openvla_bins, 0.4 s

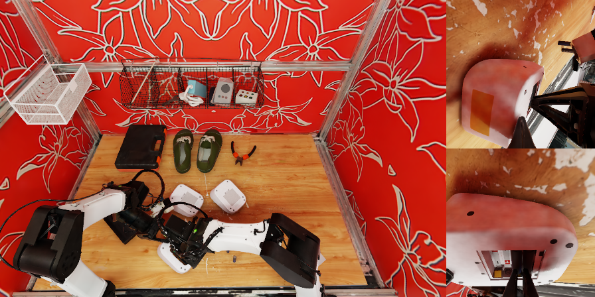R -139 364 787, -37 61 70, 77 62 -14, 4. L -194 312 802, 66 67 35, 66 -28 -70, 0. Camera 873, 0 -67 -75

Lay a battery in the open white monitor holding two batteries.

133 116 113 153 128 116 68 128 128 128 128 128 128 0
